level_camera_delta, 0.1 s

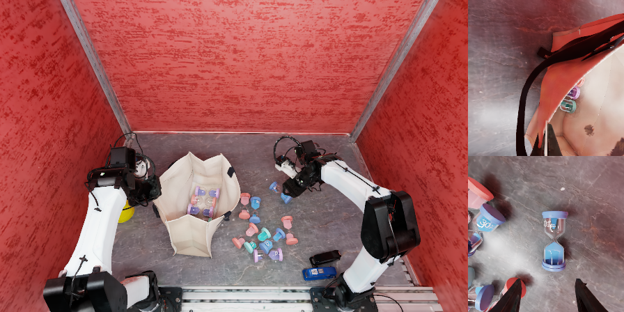R 232 779 480, -23 95 23, 74 2 67, 54. L -236 682 397, 24 88 41, 92 -34 20, 2. Camera 888, 2 77 63, 100 -2 0

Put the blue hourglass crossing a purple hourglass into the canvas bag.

R506518508501500500501 L500500500500500500498
